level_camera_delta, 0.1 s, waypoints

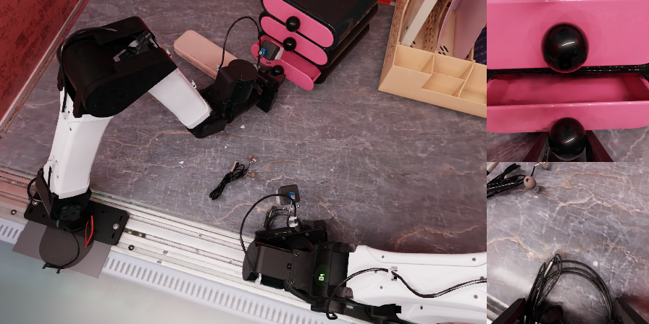R 82 689 157, -11 79 60, 98 1 17, 76. L 76 675 516, 61 33 72, 76 2 -65, 30. Camera 704, 0 92 40, 100 0 0

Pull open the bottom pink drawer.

R508504498499500497480 L457496446485499511489
